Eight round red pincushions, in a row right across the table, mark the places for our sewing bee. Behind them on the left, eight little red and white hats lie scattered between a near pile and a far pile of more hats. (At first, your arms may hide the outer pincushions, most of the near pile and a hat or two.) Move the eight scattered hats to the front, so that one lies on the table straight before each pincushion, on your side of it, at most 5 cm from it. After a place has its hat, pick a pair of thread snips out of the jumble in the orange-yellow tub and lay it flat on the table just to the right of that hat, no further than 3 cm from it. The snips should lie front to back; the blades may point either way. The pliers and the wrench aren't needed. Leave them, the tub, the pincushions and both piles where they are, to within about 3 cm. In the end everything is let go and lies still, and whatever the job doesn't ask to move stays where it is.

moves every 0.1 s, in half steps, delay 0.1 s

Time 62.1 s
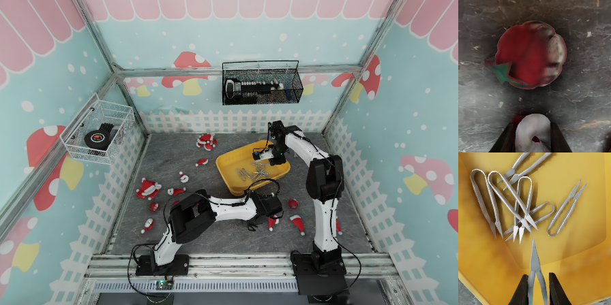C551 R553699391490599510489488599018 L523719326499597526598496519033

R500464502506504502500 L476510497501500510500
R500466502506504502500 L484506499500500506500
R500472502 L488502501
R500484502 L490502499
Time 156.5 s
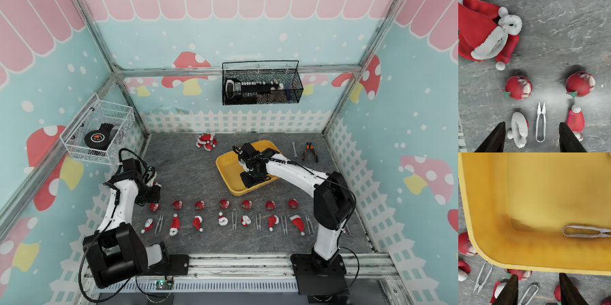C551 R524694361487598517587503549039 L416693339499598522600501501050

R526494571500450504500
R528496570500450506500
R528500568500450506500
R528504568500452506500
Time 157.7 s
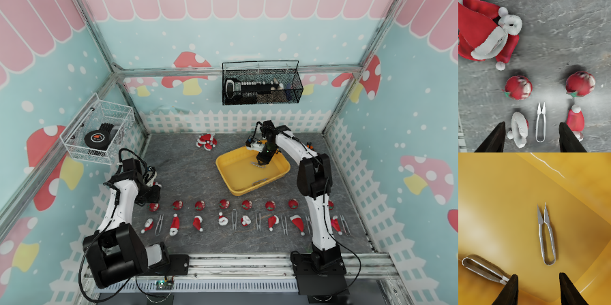C551 R542704397483598511551499586039 L416693339499598522600501501050

R499520518498478508500
R495522518499480510500
R495516512499484510500
R495514510499488510500
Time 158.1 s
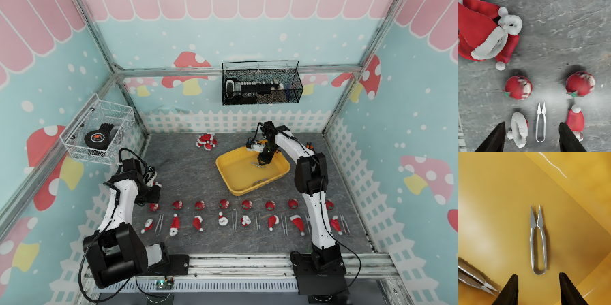C551 R544709400483598508543500590039 L416693339499598522600501501050

R492508508499492510500
R489508509501494512500
R489510509501494512500
R489508509501496512500
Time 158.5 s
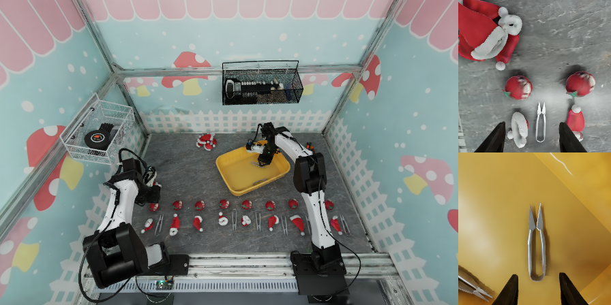C551 R544711400483598507540500591039 L416693339499598522600501501050

R490514505499496510500
R490520501497496510500
R490520499497496510500
R492516496495498510500
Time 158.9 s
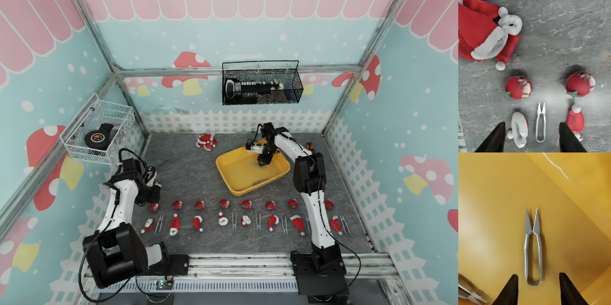C551 R543712401482598509540499592039 L416693339499598522600501501050

R492512496495498510500
R492508496497498510500
R492506496497498510500
R492504496497498510500
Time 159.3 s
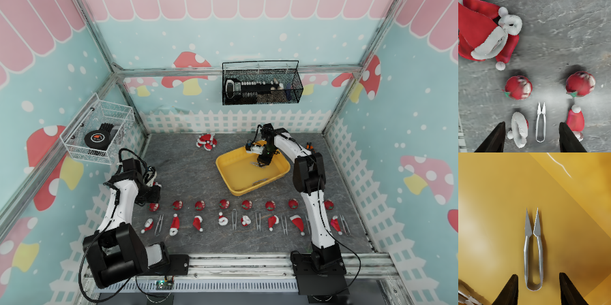C551 R543714401482598508540499592039 L416693339499598522600501501050

R492500496497498510500
R494500498496498508500
hold
hold
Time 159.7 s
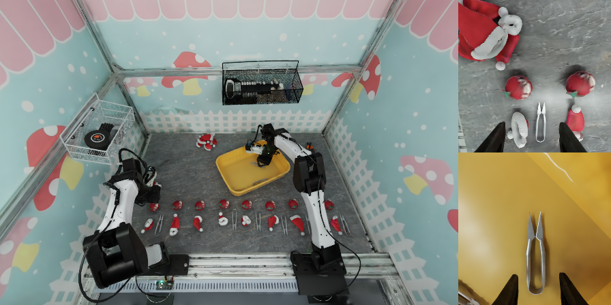C551 R542714401478597507539502592039 L416693339499598522600501501050

hold
R498496502
R500494502
R500496502
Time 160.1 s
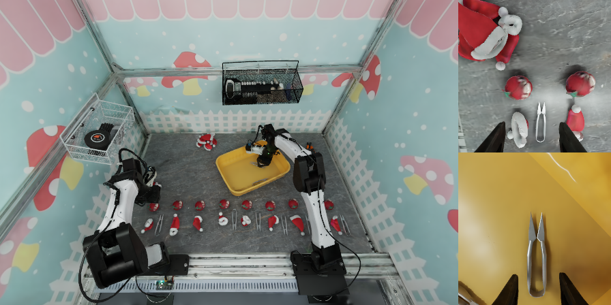C551 R542715401477597507539503592039 L416693339499598522600501501050

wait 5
R500506500
R498514500500498502500
R496518500
R496524500
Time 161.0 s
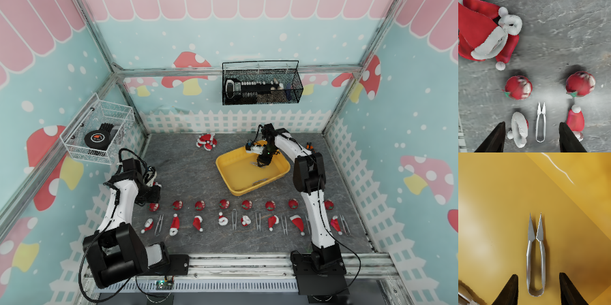C551 R542714401477597507539503592039 L416693339499598522600501501050

R496528498
R496530496
R496528496
R496526496
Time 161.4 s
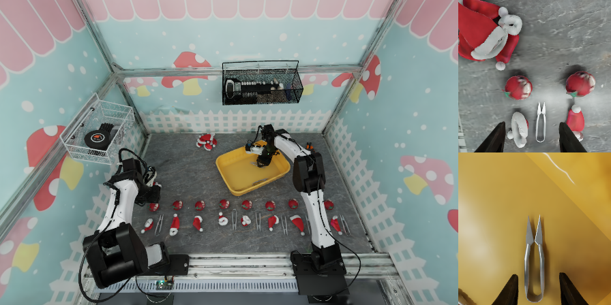C551 R542716402477597507538502592039 L416693339499598522600501501050

R496522496
R496522494
R496520492
R498518492
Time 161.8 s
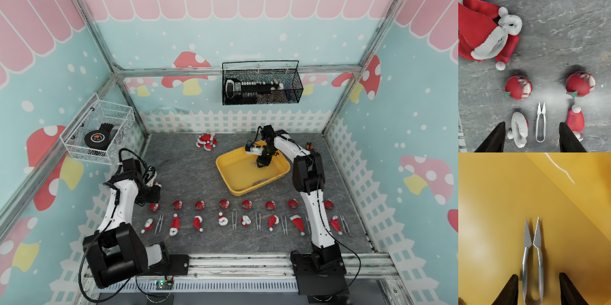C551 R542717402477597508538502592039 L416693339499598522600501501050

R498516492
R498516494
R498516494498500502496
R498512494
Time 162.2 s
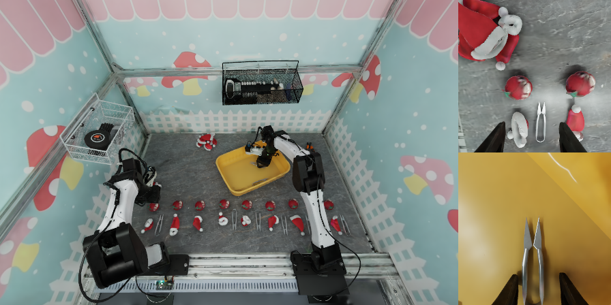C551 R542719402476597507538502592038 L416693339499598522600501501050

R498508498498500502492
R498504496498500500494
R500504496498500500492
R500504496498500500494
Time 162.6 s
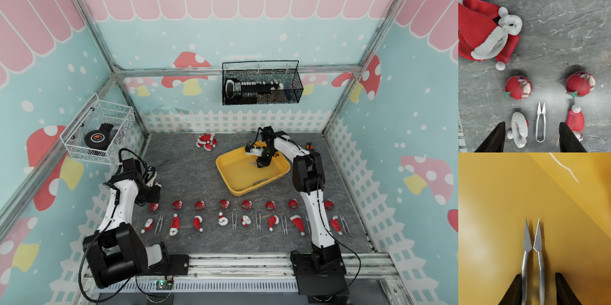C551 R542719402476597508538502592030 L416693339499598522600501501050

R502504496498500500492
R502504496498500500494
R502504494498500500492
R502504494498500500494
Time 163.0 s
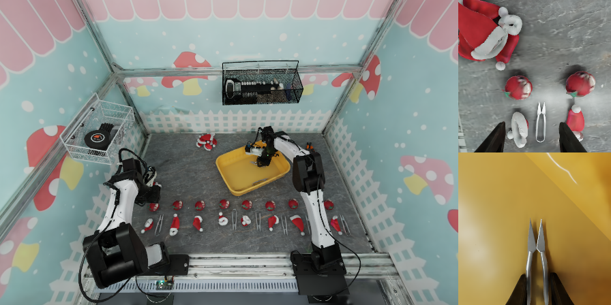C551 R541719403475597508538502592021 L416693339499598522600501501050

R502506494498500498492
R504506494498500498492
R504506494498500498495
R504506494498500498495
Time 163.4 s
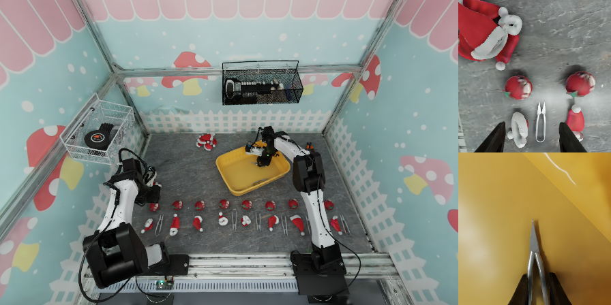C551 R541719403475596508538502592018 L416693339499598522600501501050

R504492494498500498506
R504478492
R504454492
R503430490
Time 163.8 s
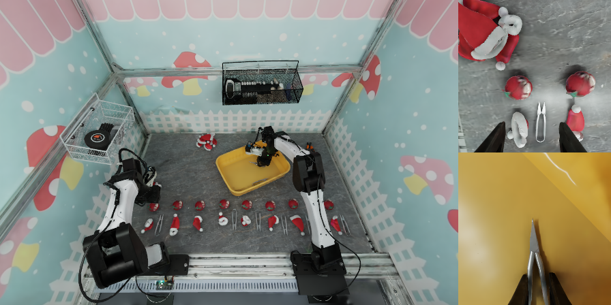C551 R542719402475596508538503592018 L416693339499598522600501501050

R503404488
R501384490
R503376480506500500500
R502364472510500501500
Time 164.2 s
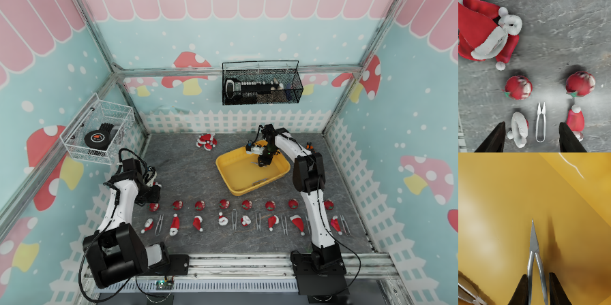C551 R543713398476597501539508592018 L416693339499598522600501501050

R501366476514500501500
R499378478514500501500
R499414482512500501500
R499446488508500500500
